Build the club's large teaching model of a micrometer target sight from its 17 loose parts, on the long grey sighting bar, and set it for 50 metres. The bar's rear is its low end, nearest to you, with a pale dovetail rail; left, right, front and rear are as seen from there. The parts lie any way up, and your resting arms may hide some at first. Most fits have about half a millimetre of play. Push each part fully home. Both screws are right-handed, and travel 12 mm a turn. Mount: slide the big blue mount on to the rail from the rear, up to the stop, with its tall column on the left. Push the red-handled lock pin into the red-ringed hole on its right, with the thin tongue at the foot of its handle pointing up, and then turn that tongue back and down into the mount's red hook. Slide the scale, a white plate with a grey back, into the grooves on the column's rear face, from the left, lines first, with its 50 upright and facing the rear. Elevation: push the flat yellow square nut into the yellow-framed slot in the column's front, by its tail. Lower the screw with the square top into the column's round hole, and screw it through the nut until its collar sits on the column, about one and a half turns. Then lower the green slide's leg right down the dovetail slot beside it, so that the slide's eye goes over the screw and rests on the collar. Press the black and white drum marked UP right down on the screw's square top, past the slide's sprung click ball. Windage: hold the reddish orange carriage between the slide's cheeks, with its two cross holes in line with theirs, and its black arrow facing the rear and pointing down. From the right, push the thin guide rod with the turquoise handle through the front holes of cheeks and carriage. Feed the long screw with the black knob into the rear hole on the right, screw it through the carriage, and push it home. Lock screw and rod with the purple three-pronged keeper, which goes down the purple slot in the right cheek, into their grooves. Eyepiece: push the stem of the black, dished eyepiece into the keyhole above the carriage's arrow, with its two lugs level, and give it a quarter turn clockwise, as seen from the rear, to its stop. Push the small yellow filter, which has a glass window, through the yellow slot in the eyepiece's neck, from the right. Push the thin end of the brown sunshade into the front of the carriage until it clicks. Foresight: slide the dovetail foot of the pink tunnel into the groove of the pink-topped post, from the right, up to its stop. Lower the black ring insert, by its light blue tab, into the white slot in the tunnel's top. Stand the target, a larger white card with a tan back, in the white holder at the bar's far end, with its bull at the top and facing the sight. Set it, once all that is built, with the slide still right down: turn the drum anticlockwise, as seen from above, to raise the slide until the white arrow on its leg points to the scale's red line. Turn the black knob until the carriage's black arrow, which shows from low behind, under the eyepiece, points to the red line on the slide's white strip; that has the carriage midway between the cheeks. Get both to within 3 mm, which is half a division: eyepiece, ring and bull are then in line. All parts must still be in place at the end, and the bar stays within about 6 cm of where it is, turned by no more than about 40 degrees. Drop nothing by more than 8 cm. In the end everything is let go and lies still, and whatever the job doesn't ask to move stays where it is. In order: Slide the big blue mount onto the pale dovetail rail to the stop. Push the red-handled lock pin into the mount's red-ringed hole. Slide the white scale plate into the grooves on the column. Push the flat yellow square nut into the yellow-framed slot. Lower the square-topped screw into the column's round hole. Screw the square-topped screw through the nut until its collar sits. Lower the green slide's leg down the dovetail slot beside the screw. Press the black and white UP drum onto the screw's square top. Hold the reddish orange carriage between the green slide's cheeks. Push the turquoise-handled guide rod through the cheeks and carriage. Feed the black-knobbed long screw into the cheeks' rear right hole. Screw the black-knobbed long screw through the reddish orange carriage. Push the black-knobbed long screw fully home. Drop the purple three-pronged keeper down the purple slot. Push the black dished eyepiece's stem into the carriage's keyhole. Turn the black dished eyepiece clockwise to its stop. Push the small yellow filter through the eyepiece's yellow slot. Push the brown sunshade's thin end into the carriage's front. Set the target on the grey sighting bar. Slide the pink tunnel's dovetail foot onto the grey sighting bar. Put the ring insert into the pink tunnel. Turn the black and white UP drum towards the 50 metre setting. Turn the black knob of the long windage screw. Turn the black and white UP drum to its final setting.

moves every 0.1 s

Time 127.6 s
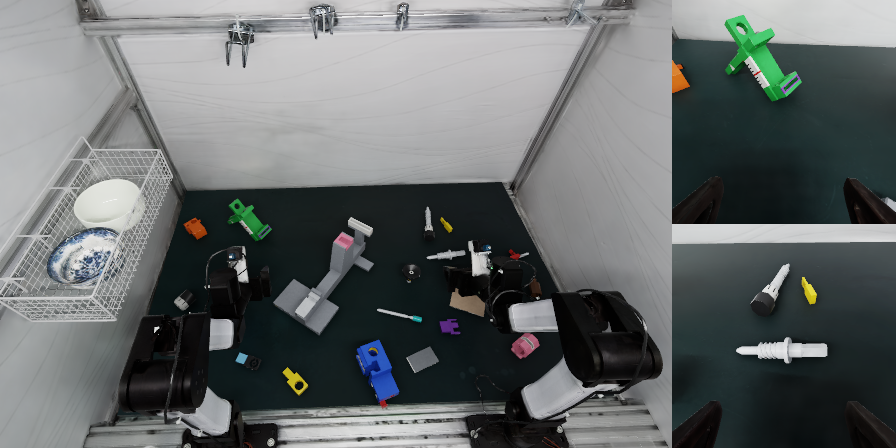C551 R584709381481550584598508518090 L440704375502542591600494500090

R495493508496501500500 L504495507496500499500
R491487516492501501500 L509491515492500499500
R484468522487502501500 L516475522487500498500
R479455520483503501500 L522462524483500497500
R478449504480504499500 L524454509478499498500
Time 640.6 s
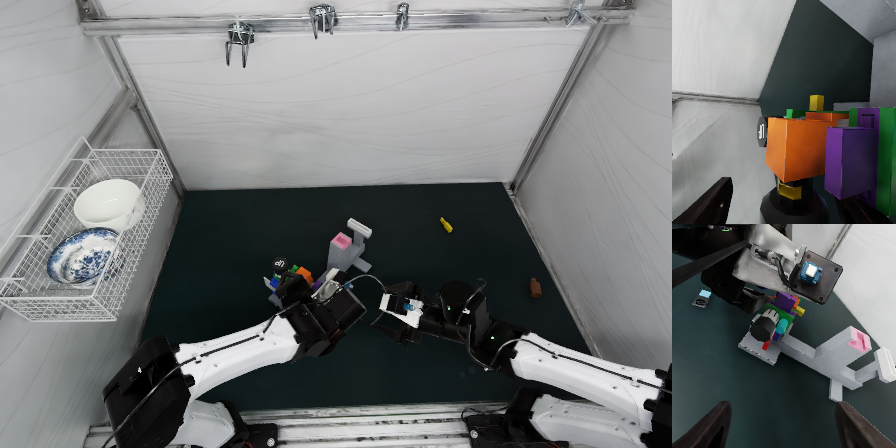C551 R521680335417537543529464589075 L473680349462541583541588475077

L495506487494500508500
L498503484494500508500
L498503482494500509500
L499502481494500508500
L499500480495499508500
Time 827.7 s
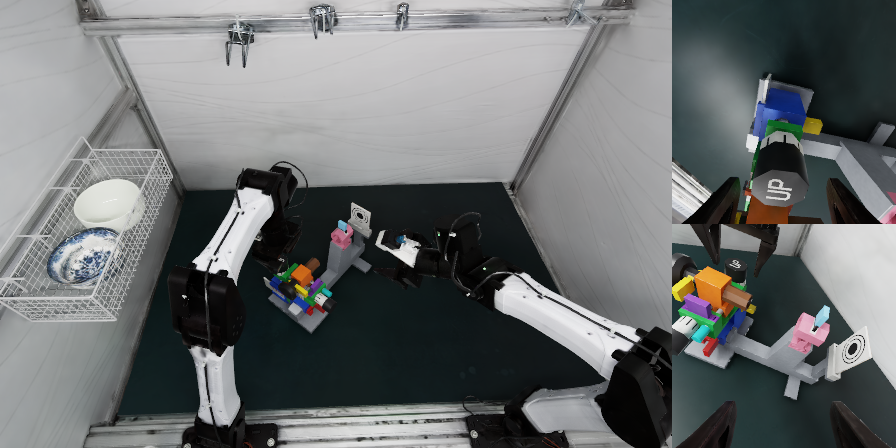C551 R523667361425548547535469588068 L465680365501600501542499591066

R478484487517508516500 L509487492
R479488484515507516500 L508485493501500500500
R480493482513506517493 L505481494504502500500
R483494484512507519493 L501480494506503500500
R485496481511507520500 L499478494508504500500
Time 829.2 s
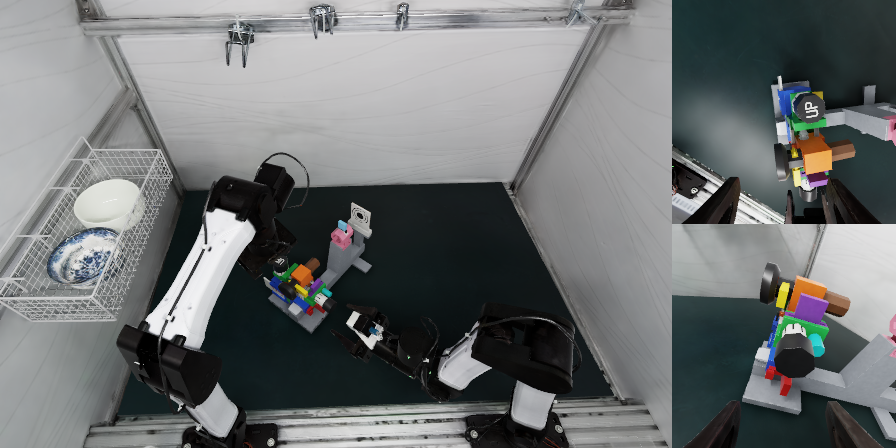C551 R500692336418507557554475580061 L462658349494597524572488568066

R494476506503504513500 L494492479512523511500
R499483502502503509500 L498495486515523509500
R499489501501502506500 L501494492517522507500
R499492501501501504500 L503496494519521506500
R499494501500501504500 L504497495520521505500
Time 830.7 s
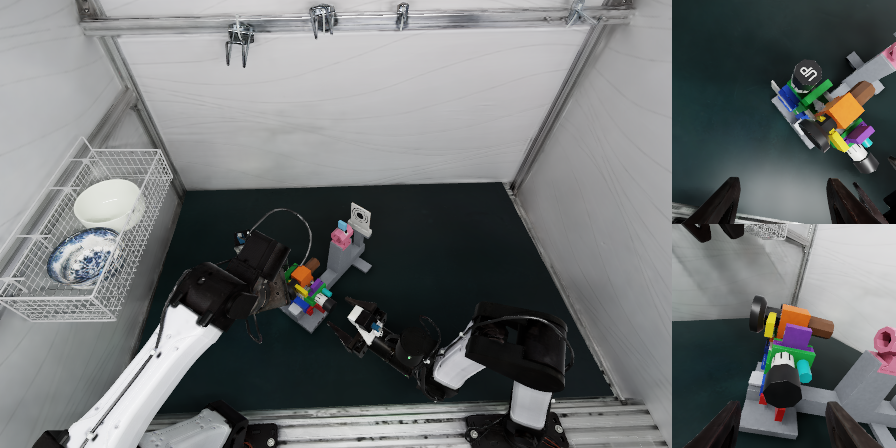C551 R499687337420498560559479578061 L461661335496584555597490521066

L503493505507503499500
L504495506506502499500
L504495506506501498500
L504496505505501498500
L502496504504501498500
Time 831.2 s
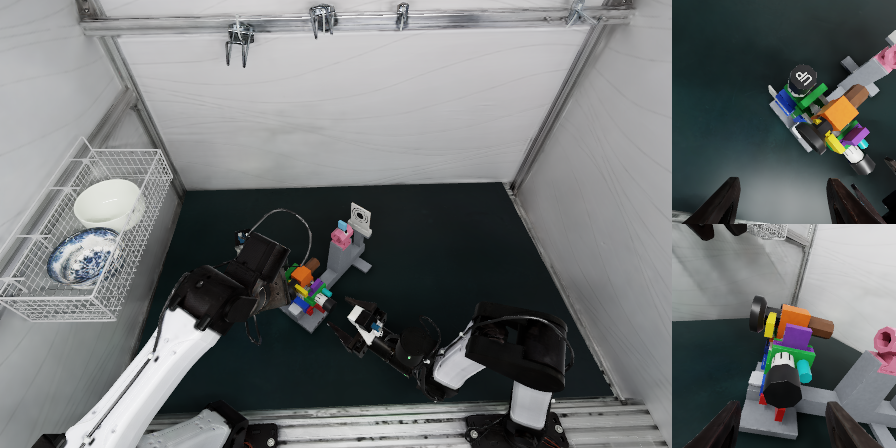C551 R499687337420498560559479578061 L462660336497582557598490520066

L501496502503501499500
L501498501
hold
hold
hold
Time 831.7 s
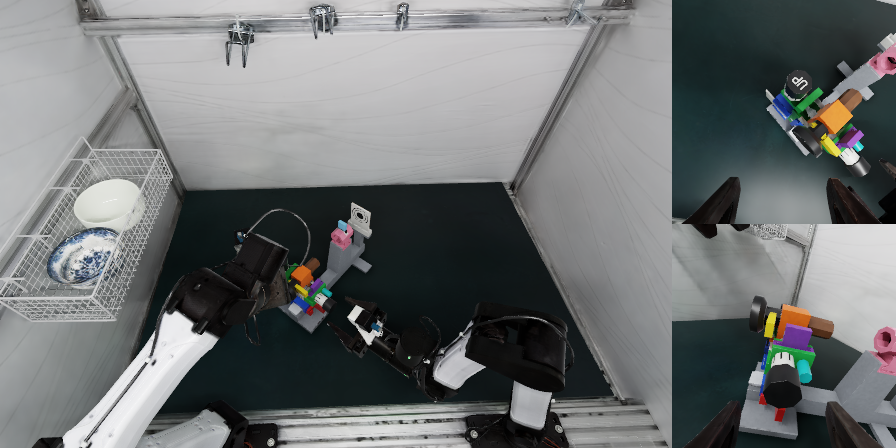C551 R499687337420498560559479578061 L462659336498580560598488519066

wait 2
R498501502503500498500
R496501504505501496500
R494501507508501494500
R494500508510502493500
R494501508508501494500
R495502508505501495500
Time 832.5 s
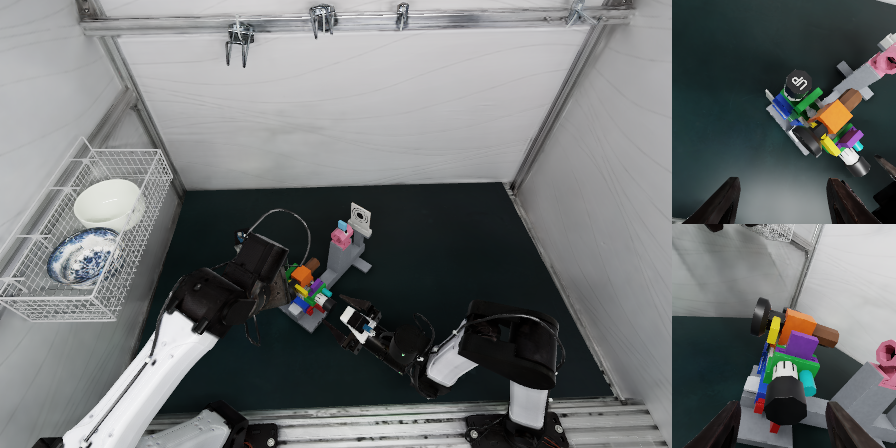C551 R495686338420497560558470576061 L462659336498580560598488519066

R495502509503501496500
R497502507502501497500
R497504507502501497500
R498505508501501497500
R499504507
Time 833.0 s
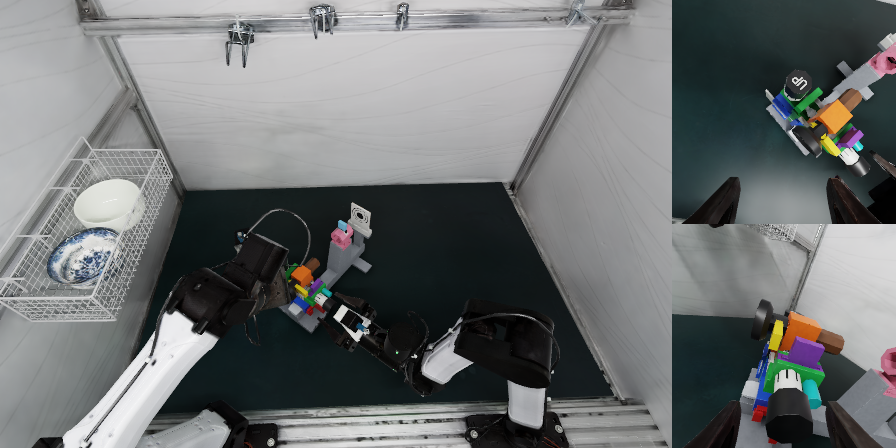C551 R493686339420497560557468575061 L462659336498580560598488519066

R501502506
R502502505
R502502505
R502501504
R502501504
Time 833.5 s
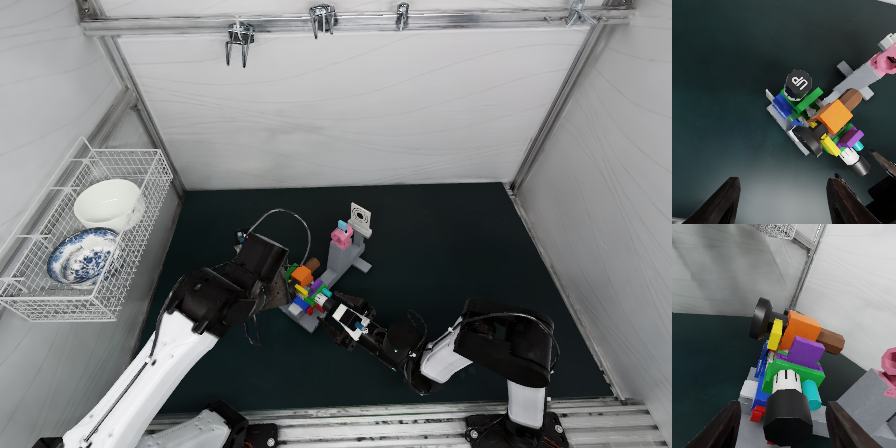C551 R493687340420498560557468575061 L462659336498580559598488519066

R502501503
R501501502
hold
hold
R500501499500500500460
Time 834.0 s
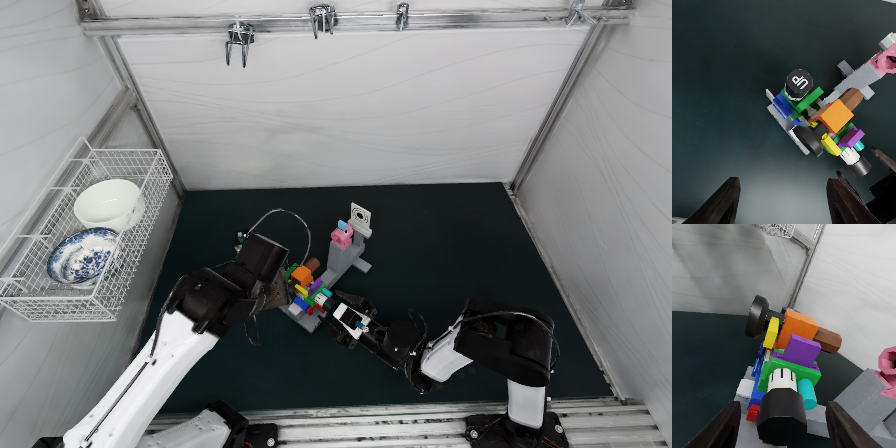C551 R493687341420498560558467575052 L462659336498581559598489519066

R500501500500500500460
R500500500500500500475
R500500500500500500487
R500500500500500500487
R500500500500500500487
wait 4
R500500500509500493490
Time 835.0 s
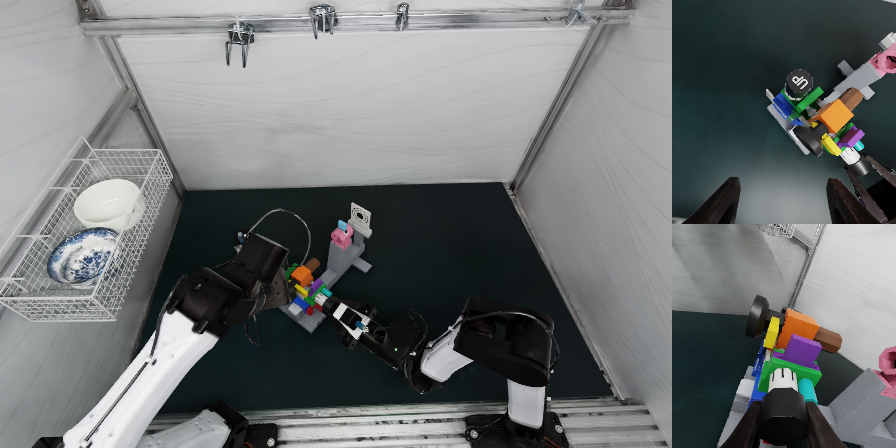C551 R493687341420498560557466574030 L462659336498581559598489519066

R500500500517501486490
R500500500531501475490
R500500500542502466490
R500500500551502459490
R500500500555503456490
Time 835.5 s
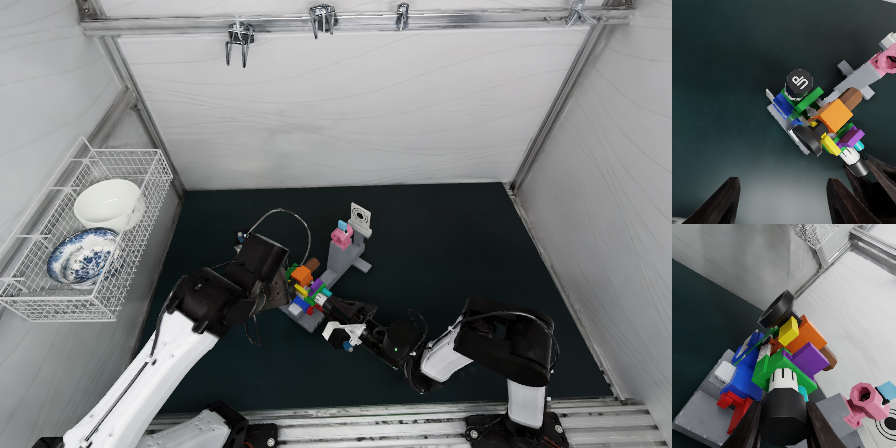C551 R493687341420498560543428555030 L462659336498581559598489519066

R500500500556503455490
R500500500555503456490
R500500500546502463490
R500501500537502470490
R500500500524501480520
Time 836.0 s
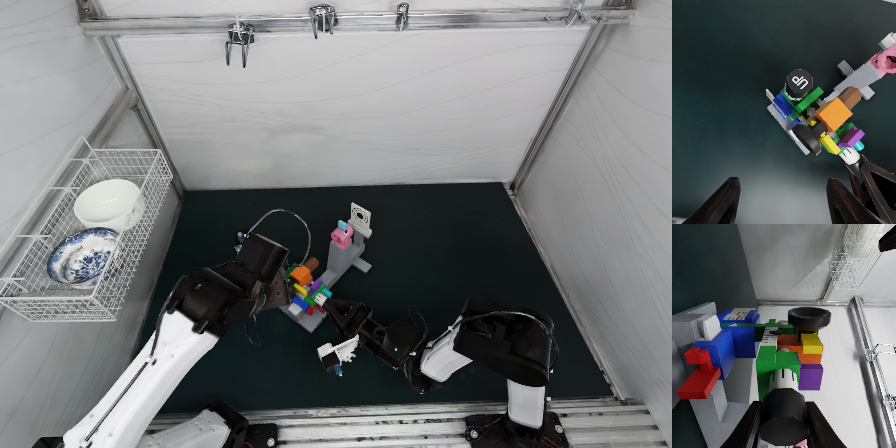C551 R493687341420498561501400498030 L462659336498581559598489519066

R500501500514501488520
R500500500507501494515
R501500500504500497500
hold
hold
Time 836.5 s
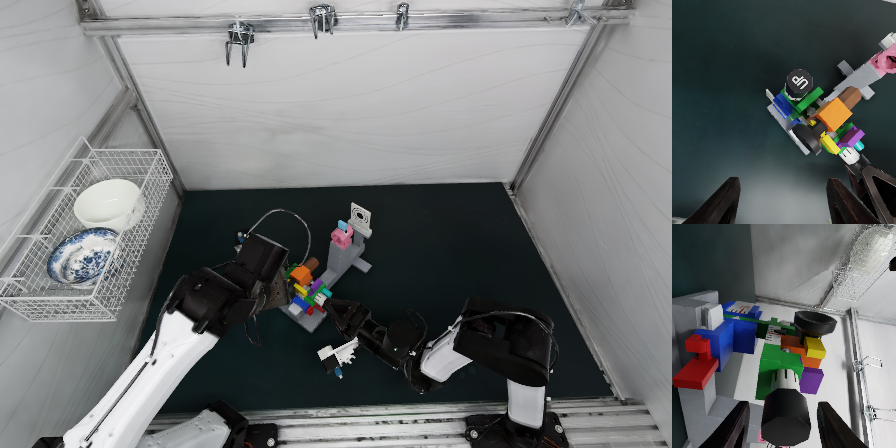C551 R493687341420499561491401486049 L462659336498581559598489519066

hold
hold
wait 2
R506500494
R512500488
R518501483498499500500
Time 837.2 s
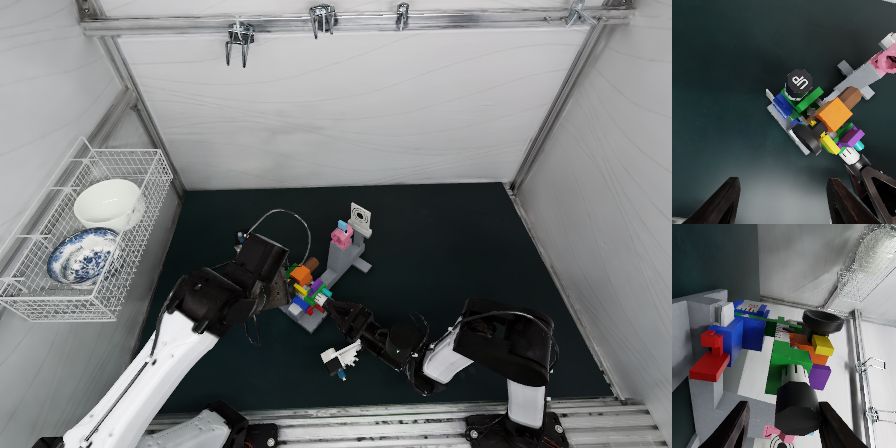C551 R494689340420501561488402486049 L462659336498581559598489519066

R521495481
R518499484495497500493
R514503489492496499493
R508503495491494500483
R506508497489493499486
